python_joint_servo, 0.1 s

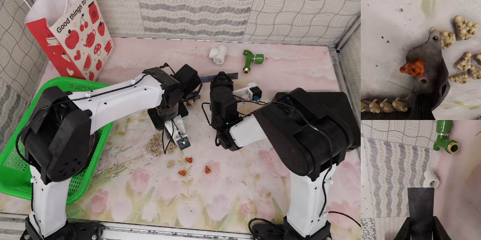R joints 30 119 46 59 36 89, 465 -146 88, 97 -11 -21, -22 -14 -96, 26. L joints -43 124 95 -55 -9 110, 336 28 37, 16 4 -99, -46 89 -4, 0. Camera -3 -23 711, 45 2 -89, 1 -100 -2
right.servo_j([0.520, 2.077, 0.801, 1.037, 0.627, 1.548])
right.gripper.move(0.026)
left.servo_j([-0.742, 2.167, 1.653, -0.964, -0.163, 1.923])
left.gripper.move(0.000)

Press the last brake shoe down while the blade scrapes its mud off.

right.servo_j([0.520, 2.075, 0.802, 1.010, 0.652, 1.559])
right.gripper.move(0.000)
left.servo_j([-0.745, 2.184, 1.669, -0.995, -0.174, 1.912])
